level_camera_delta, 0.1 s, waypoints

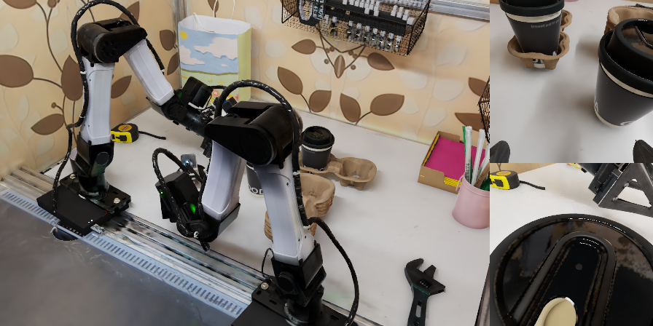R -118 699 881, -8 35 93, 99 -2 10, 91. L -10 687 1072, 86 40 -33, -33 -5 -94, 91. Camera 763, 0 57 82, 100 0 0

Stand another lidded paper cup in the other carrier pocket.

R499500500500500500501 L468480456503500492501
